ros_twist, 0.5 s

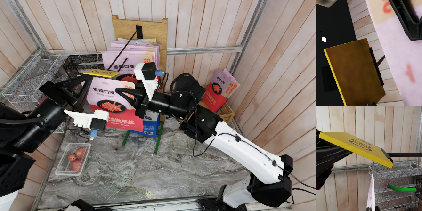R 234 76 559, 31 93 20, 95 -31 -1, 3. L 223 147 615, 76 -61 22, 41 20 -89, 2. Camera -94 -9 858, 66 -4 -75, -8 -100 -1

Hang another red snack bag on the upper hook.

right_twist: {linear: {x: 0.023, y: -0.015, z: 0.001}, angular: {x: 0.00, y: 0.00, z: -0.07}}
right_gripper: {position: 0.000}
left_twist: {linear: {x: 0.000, y: 0.000, z: 0.000}, angular: {x: 0.00, y: 0.00, z: 0.00}}
left_gripper: {position: 0.002}
